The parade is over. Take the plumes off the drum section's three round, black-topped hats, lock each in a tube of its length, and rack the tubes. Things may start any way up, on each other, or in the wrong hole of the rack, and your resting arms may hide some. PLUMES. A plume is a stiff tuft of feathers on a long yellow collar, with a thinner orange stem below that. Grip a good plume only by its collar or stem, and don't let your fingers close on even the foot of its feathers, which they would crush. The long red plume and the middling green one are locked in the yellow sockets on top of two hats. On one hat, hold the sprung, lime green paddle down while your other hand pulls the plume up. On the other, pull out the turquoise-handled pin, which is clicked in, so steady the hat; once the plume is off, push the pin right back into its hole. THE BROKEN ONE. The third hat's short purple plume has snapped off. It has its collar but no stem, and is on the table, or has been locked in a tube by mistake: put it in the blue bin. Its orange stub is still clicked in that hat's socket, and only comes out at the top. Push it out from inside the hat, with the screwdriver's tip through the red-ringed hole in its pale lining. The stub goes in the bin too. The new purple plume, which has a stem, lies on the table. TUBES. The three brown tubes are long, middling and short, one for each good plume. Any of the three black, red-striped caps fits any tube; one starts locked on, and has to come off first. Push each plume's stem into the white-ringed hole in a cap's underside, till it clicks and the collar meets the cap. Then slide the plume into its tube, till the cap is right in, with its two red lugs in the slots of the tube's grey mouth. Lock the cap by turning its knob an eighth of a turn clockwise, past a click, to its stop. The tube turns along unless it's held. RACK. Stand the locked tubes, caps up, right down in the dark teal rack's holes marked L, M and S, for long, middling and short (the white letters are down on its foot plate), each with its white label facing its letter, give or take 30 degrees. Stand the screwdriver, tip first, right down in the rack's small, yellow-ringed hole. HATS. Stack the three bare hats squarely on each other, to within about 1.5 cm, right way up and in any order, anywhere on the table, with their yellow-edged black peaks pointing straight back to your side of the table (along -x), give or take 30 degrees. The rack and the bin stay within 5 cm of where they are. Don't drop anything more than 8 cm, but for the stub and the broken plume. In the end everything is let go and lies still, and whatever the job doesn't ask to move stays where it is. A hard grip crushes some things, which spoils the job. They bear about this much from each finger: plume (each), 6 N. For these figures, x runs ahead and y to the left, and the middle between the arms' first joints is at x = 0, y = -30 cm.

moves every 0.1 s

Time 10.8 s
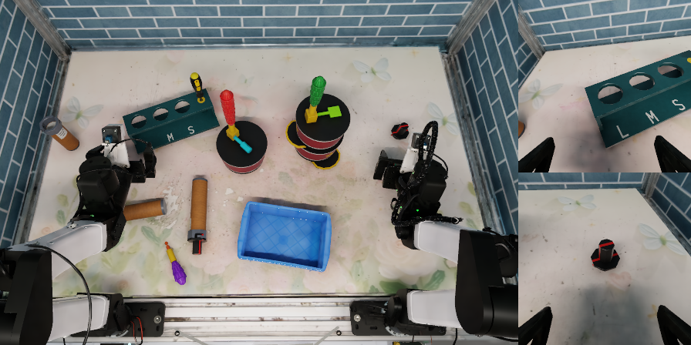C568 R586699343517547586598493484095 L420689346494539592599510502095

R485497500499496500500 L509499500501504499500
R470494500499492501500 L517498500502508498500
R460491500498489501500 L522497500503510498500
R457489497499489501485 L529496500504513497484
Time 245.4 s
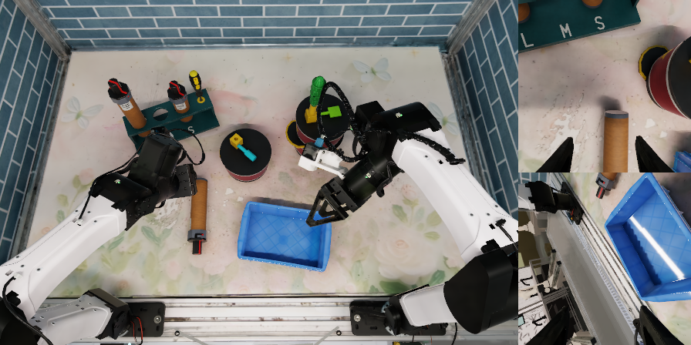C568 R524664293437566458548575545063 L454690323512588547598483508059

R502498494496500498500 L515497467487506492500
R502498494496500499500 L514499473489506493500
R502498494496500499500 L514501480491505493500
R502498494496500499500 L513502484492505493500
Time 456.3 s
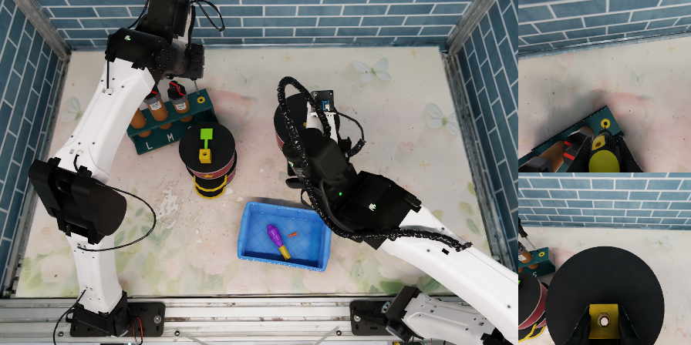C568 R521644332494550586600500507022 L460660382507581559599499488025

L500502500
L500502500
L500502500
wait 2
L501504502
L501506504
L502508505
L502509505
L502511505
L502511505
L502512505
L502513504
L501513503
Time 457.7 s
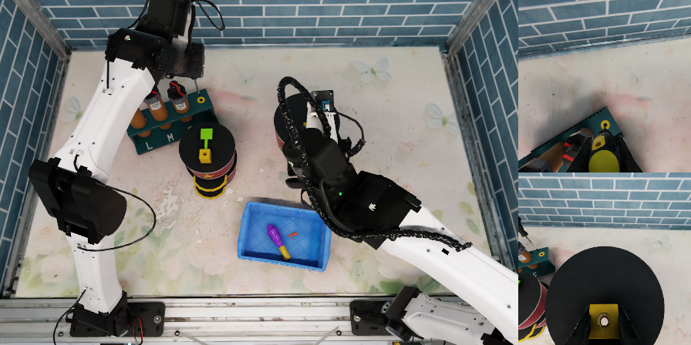C568 R521644332494550586600500507022 L460660383508580559599499488025

L501513503
L501513503
L501511503
L501509502
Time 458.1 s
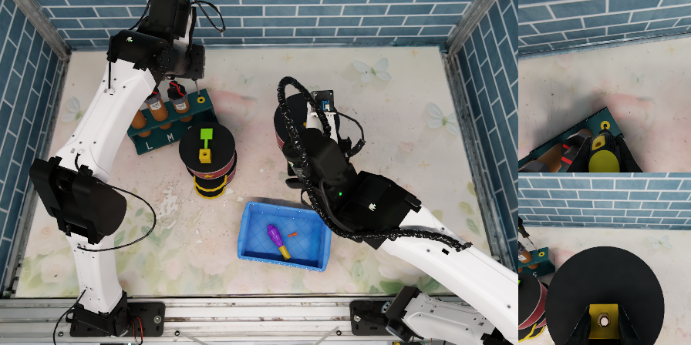C568 R521644332494550586600500507022 L460662383507580559599499488025

L501508502
L501507501
L500506501
L500504500
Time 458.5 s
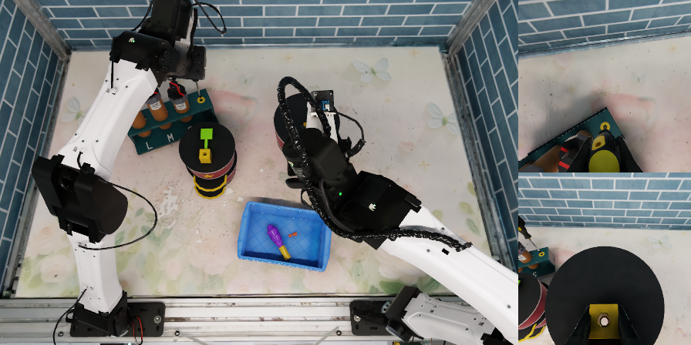C568 R521644332494550586600500507022 L460663384507581559599499488025

hold
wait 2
L500501500
L500502500
L499505500
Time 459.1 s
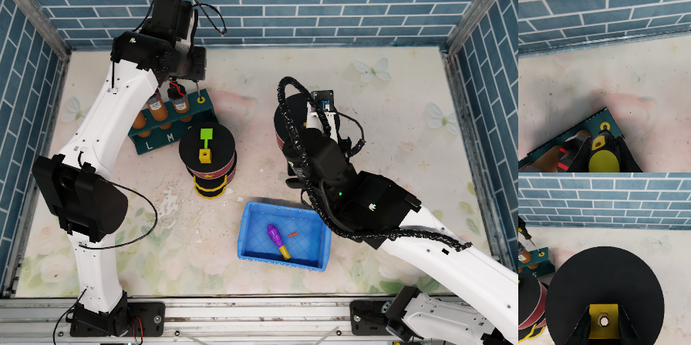C568 R521644332494550586600500507022 L460664384507581558599499488025

L499507500
L500506500
L500503500
L500501500
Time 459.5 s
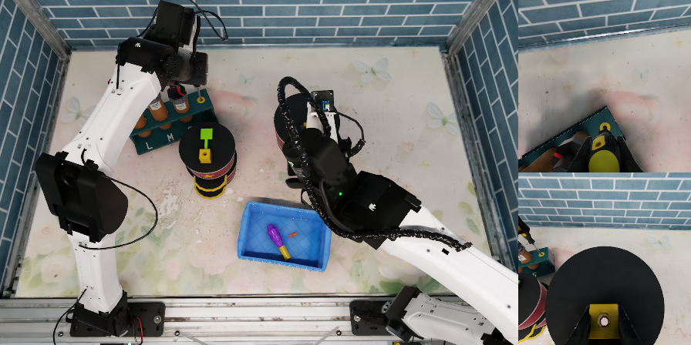C568 R521644332494550586600500507022 L460669384507582557599500488025

L499499500
L499497500
L500495500
L500495500503500499490
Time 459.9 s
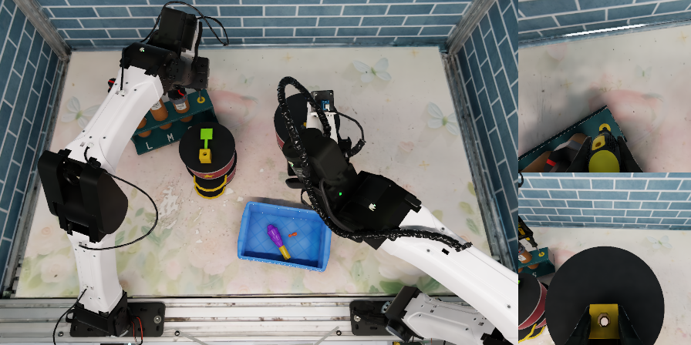C568 R521644332494550586600500507022 L460673384507583556599500488025

L499495500503500499490
L499494500503500499490
L499492499503500499490
L500492499504500499490
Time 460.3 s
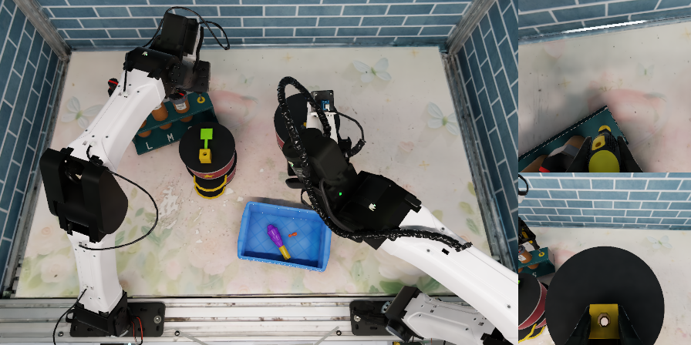C568 R521644332494550586600500507022 L460676384507583556599500488025

L500492499504500499490
L499492499503500499490
L499493500503500499490
L499494500
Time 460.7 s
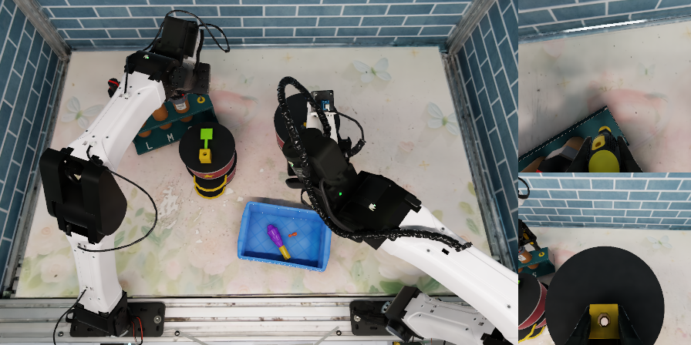C568 R521644332494550586600500507022 L460677384507582556599500488025

L500497500
L500499500
L499498500
L499498500
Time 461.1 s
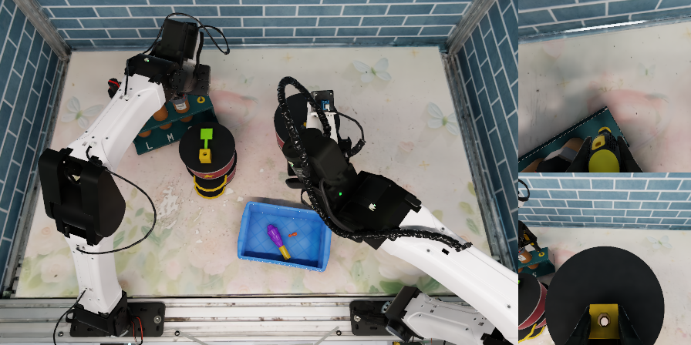C568 R521644332494550586600500507022 L460678384507582557599499489025

L499500500
hold
hold
hold
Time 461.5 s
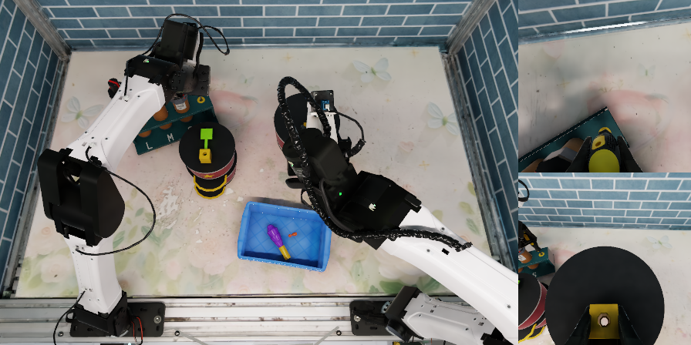C568 R521644332494550586600500507022 L460678384507581558599499489025

hold
L500499499
L500499498
L499498498501500500514
L499498499501500500514
L499498498500500500511
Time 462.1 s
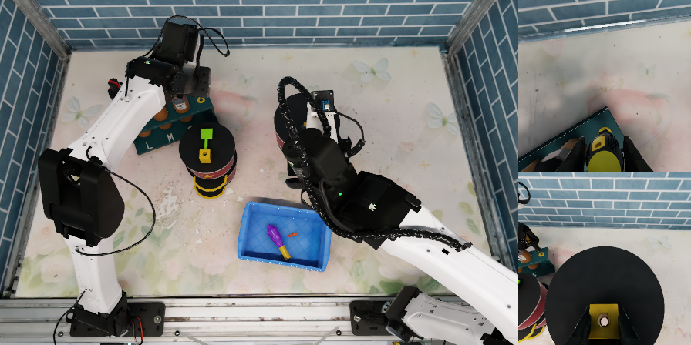C568 R521644332494550586600500507022 L460679383507581558599499489037

L499494499
L499494499
L500494499
L500491497
L500486495
L499479490
L498471485
L498459480
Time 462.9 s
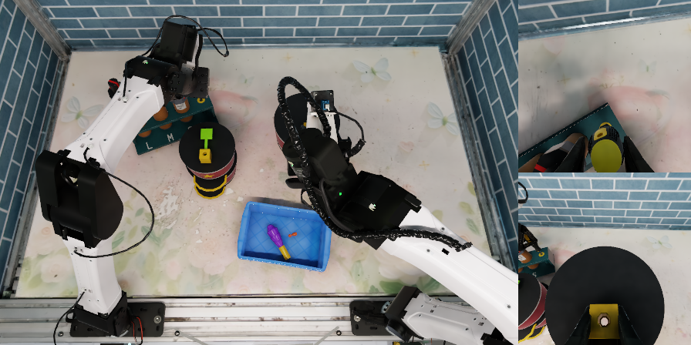C568 R521644332494550586600500507022 L460677382507582557599500489037

L498451476
R488498499500501501490 L495453469
R477496498 L492458465502499498500
R470495498499501502490 L489464463502499498500
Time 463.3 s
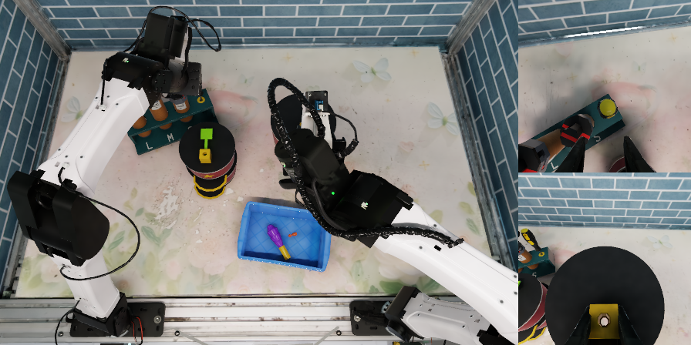C568 R518645332495551586600499507022 L458663374508580560599498489037

R466492496500501503490 L482474462500498498500
R469490496501503503490 L477479465
R471491496501503503490 L474484467499498498500
R470493497501503502490 L468485468498497499500
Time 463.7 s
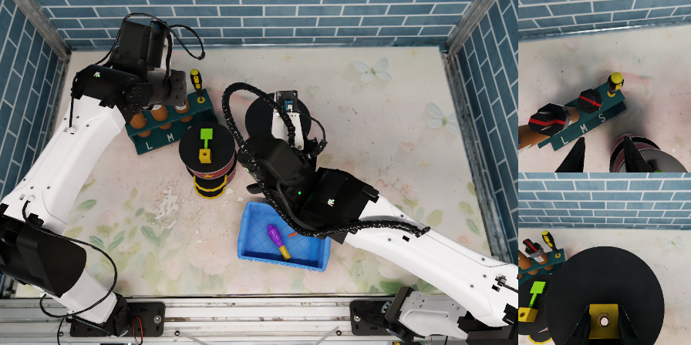C568 R506643331493550586600502507022 L452656363508579561600497491037

R471495498501503501490 L466486468498497500500
R471495498501503501490 L468487469498498501500
R470495499 L468489467496499502500
R470495500 L468490466495499502500
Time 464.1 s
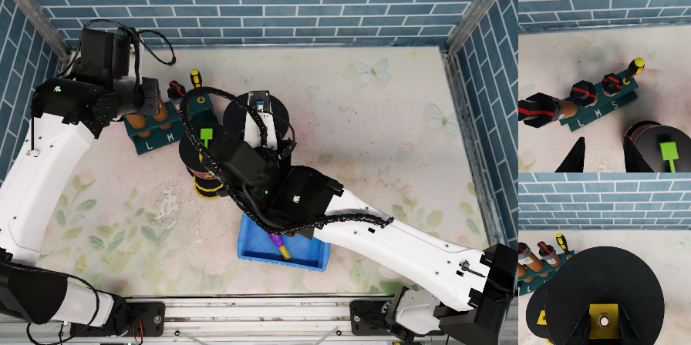C568 R496643331493549587600503506022 L441651355505579561600497495037

R471495500 L469492467495499503500
R471496500 L470493464494499503500
R471497499 L470493462494499503500
R471498499 L471493463494499502500
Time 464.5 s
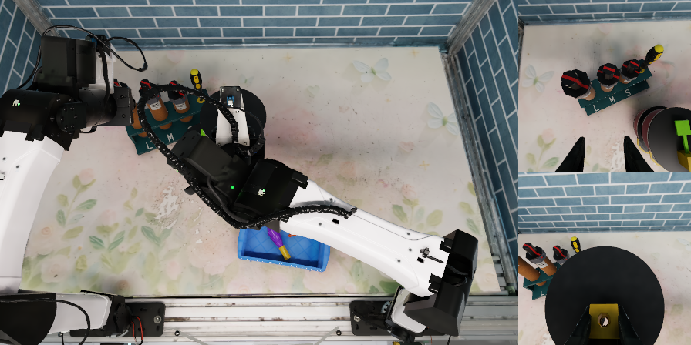C568 R485642332493549587600504506022 L431647346501581559600499499037

R472501499 L472493461495499501500
R474504499 L474492461496498500500
R476505498500502498490 L477494463496499500500
R484504497500502497490 L485496472496500500500
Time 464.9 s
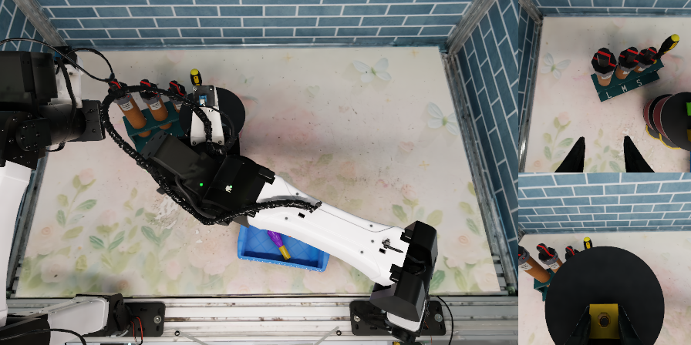C568 R475643333494549587600504505022 L421642336498581559600499504037

R488505497500502497490 L489499477497500500500
R492506497499503497490 L491501480497501500500
R492506498499503498490 L490500480
R493507497499503497490 L490497482499500500500
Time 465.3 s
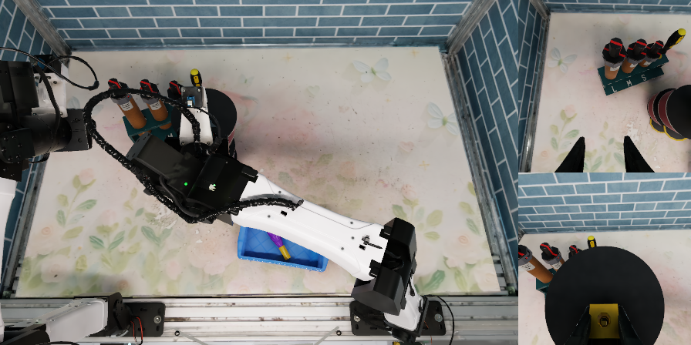C568 R472644334495549587600503503022 L417641331497581559600499506037

R495507496499502497490 L493498484
R496506496500502497490 L495500487
R496504496500502497490 L496502488
R496503497500502498490 L496502489
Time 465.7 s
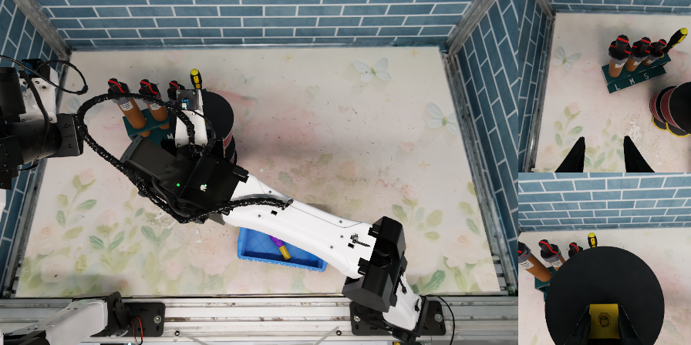C568 R470646334497550587600503502022 L415640328497581559600499506037

R495504497 L496501489498501499500
R497504496500501497490 L496501489
R498503496500501497490 L498501491
R499502496 L500502493
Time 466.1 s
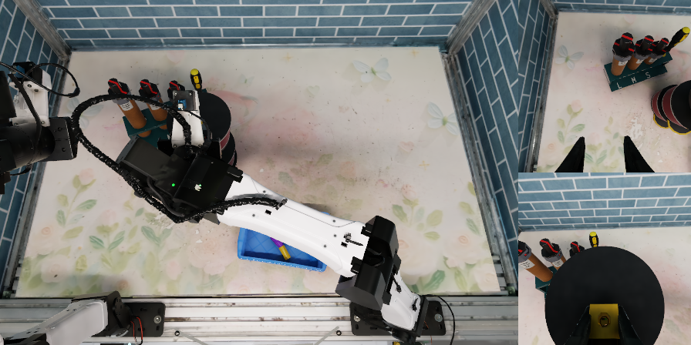C568 R469647334497550587600502502022 L414639326496580559600499507037

R500501496 L502504495
R500501496 L502504496
R500501497 L501503496
R500501497 L501502496
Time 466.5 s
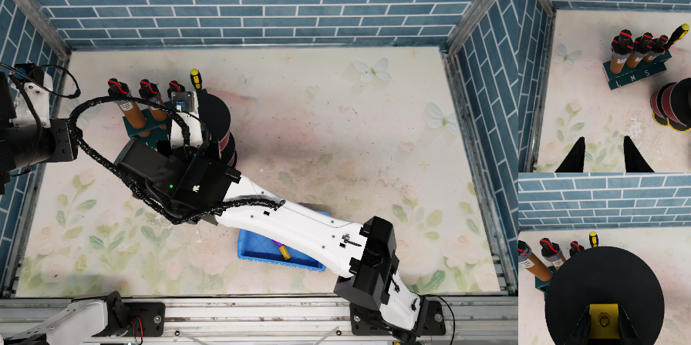C568 R469647333498550587600501502022 L414639326497581558600499506037

R501501498 L501502497
hold
hold
hold
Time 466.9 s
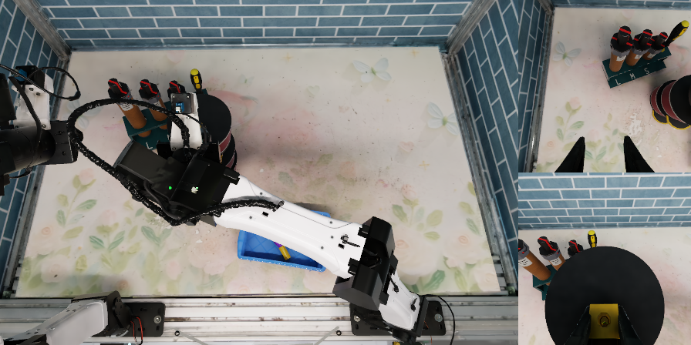C568 R469647333499550587600500501022 L414640325498582558600499505037

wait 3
R499504500
R498509499
R499513499
R499517499
R499516500
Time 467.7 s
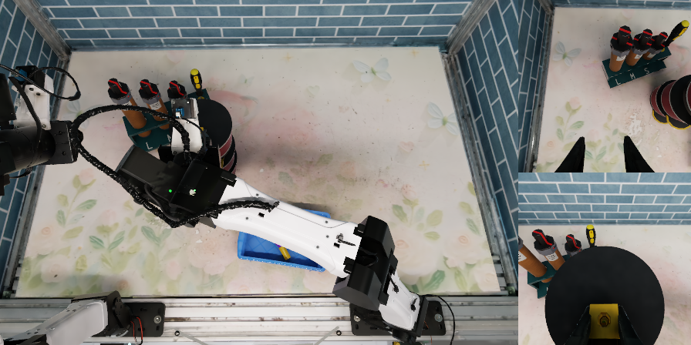C568 R469652332500551586600497501022 L414640325498582558600499505037

R499511500
R499505500501500504490
R500503500501500504490
R501500500501500504490
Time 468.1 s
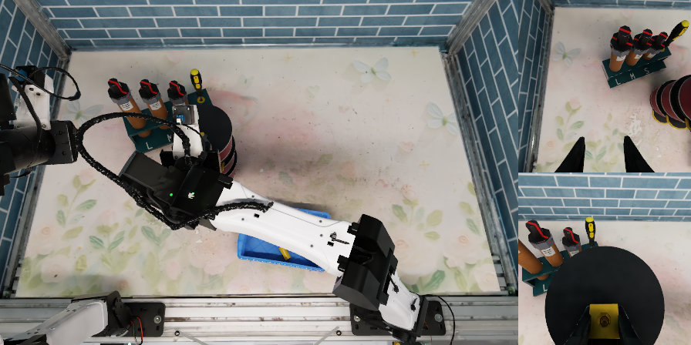C568 R469657333501551586600497501022 L414640325498582558600499505037

R502501500501500504490
R502499500501500504490
R503500500
R504501500
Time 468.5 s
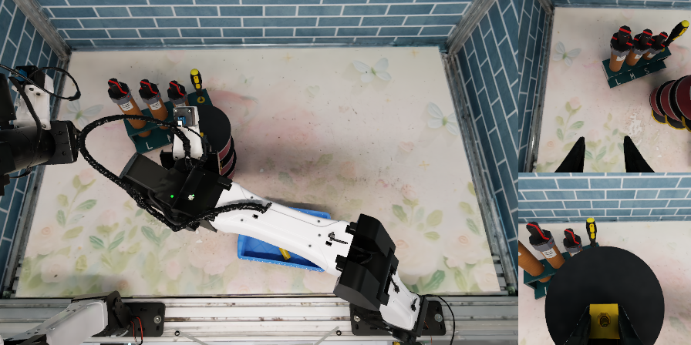C568 R468658333500549587600499500022 L414640325498582558600499505037

R504501500
R504501500
R504501500
R504501500
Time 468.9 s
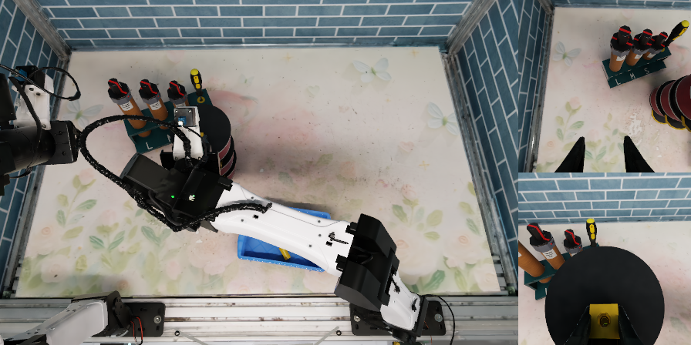C568 R468657333500549587600500500022 L414640325498582558600499505037

R504501499
R503501499
R502501498
R501501498
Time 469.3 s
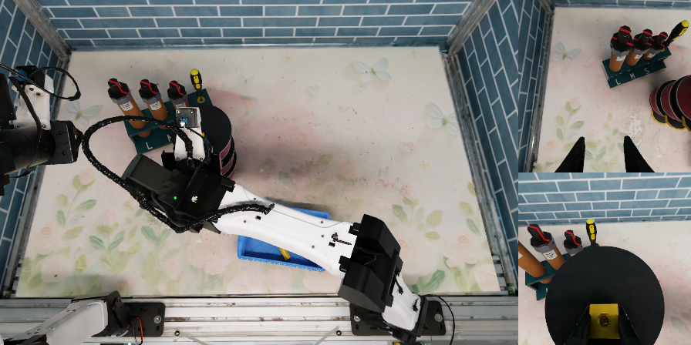C568 R468657333499548588600501500022 L414640325498582558600499505037

R501501499
R501501499
R501501499
hold
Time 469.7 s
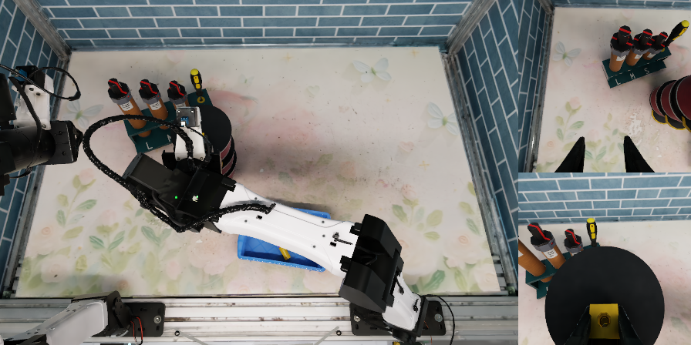C568 R468657333499549587600501501022 L414640325498582558600499505037

hold
hold
hold
R500501499499500499524
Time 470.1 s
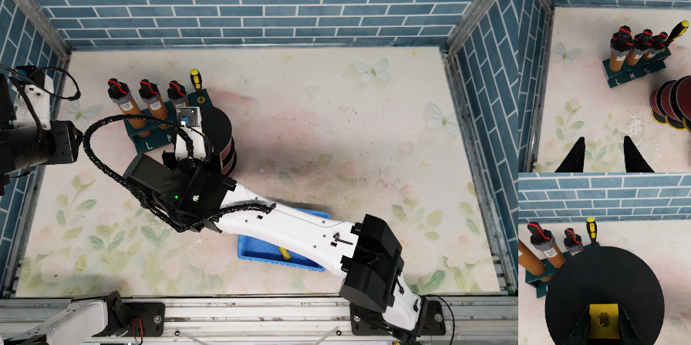C568 R469658333499550587600501501025 L414640325498582558600499505037

R500501499500500499524
R500499500500501500517
R499497502
R499496502
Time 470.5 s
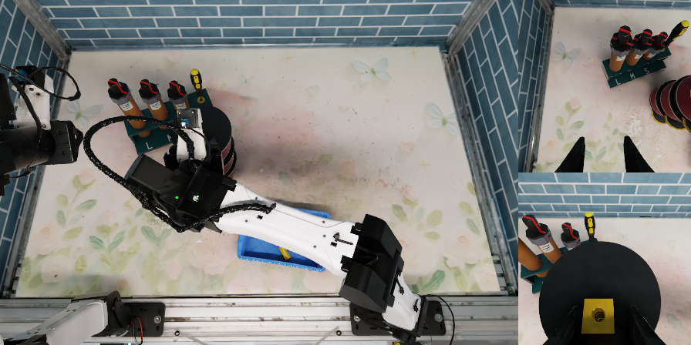C568 R469659332499552586600498502045 L414640325498582558600499505037

R497496502502501502500
R497492499502501502500
R498489496
R499484490
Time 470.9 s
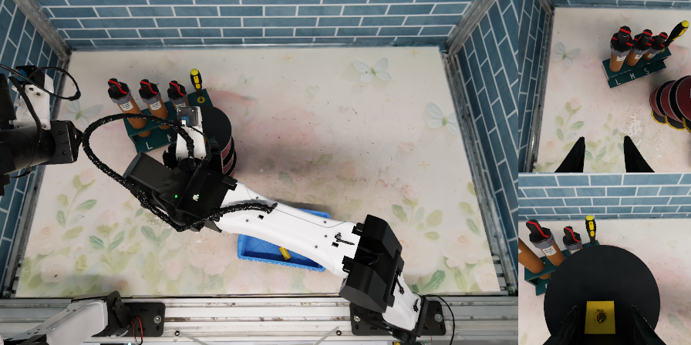C568 R469657332499551586600500501045 L414640325498582558600499505037

R500482483
R500475475
R502471471
R519474478501501498500
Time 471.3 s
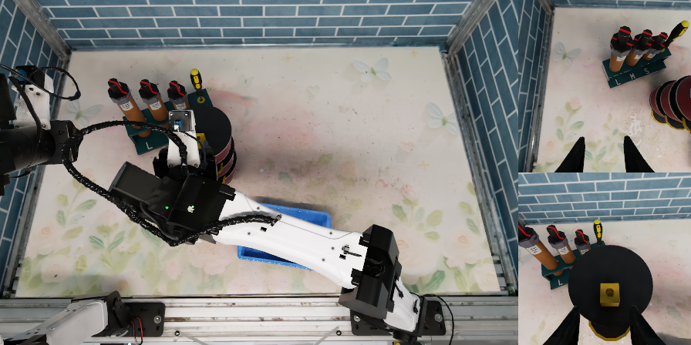C568 R467648325495551586600504503045 L414640325498582558600499505037

R535483486500500497500
R543490493500499496500
R546485499500499499500
R542483504
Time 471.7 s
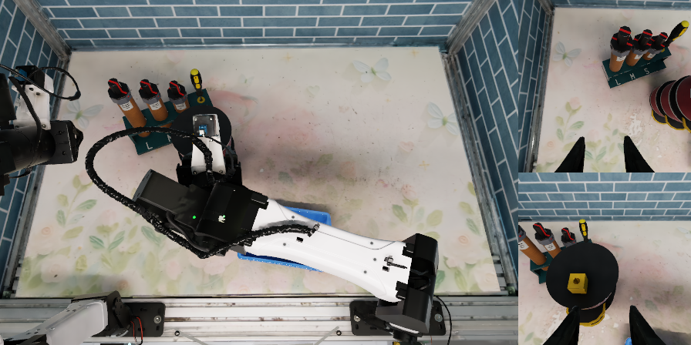C568 R480644321497552585600501503045 L414640325498582558600499505037

R538488506
R537494507499499500500
R536497508
R536499508499499499500
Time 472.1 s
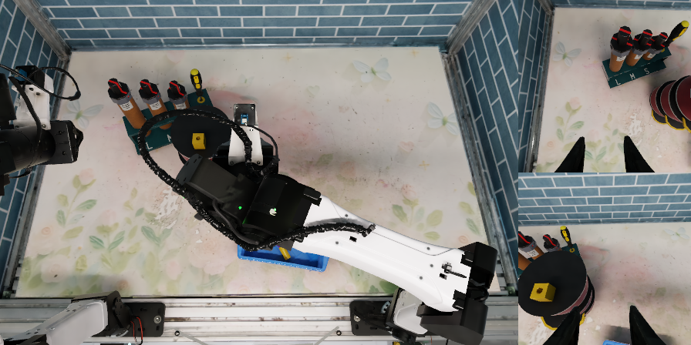C568 R495641323498552585600501501045 L414640325498582558600499505037

R537498508499500499500
R537497508
R536498508500500499500
R537499507
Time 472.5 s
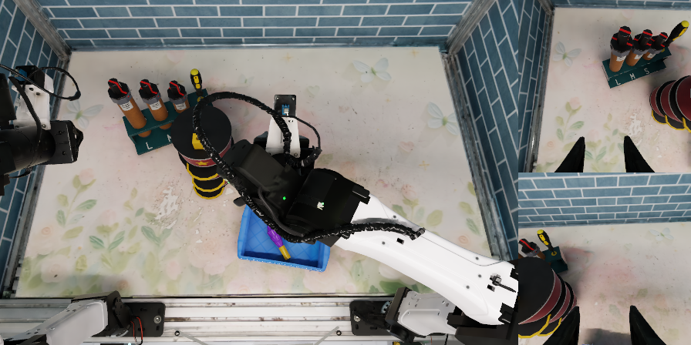C568 R509640326502553585600500498045 L414640325498582558600499505037

R537498506502499499500
R535499506502498498500
R536498504502497499500
R534496503502496499500
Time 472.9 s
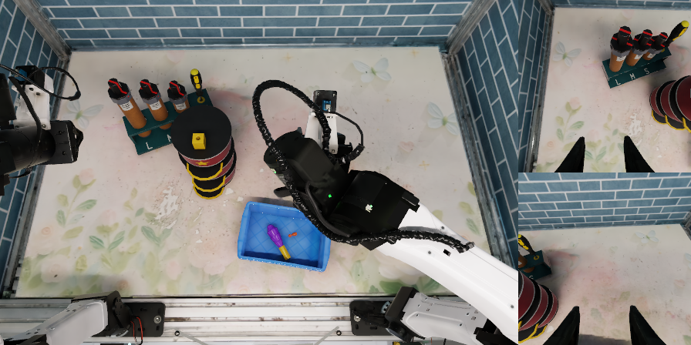C568 R524639327504552585600499496045 L414640325498582558600499505037

R531497502501495499500
R518498502501495499500
R512500502501495500500
R510503502501495500500
